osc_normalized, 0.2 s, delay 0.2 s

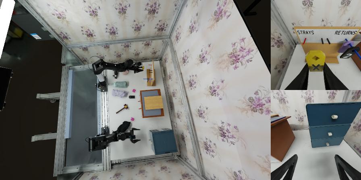R 368 -310 124, 98 -8 -20, -9 -100 -3, 89. L 483 376 179, 93 -5 -37, -6 -100 0, 33. Camera 352 -168 1279, 3 27 -96, 99 -11 0

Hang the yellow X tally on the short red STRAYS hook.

[0.000, 0.000, 0.000, 0.000, 0.000, 0.000, -1.00, 0.034, 0.086, 0.008, 0.003, 0.051, -0.003, 0.50]
